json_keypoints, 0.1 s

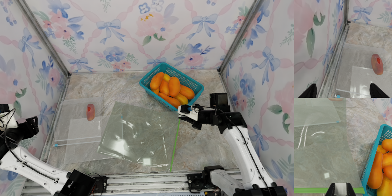R 252 -172 237, 36 72 -60, 93 -26 25, 15. L 210 494 318, 82 20 -54, 25 -97 1, 73. Camera -85 -2 918, 55 -1 -84, -3 -100 -1
{"right": {"points": [209.4, -257.8, 308.5, 236.3, -167.1, 232.7, 268.5, -176.2, 241.2]}, "left": {"points": [111.8, 469.8, 382.2, 221.7, 448.9, 318.5, 198.5, 539.3, 317.2]}}

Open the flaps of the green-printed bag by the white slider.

{"right": {"points": [192.6, -244.6, 319.5, 243.2, -165.9, 243.7, 260.0, -176.3, 246.7]}, "left": {"points": [112.0, 469.8, 382.1, 222.1, 448.2, 318.4, 198.5, 539.9, 317.0]}}
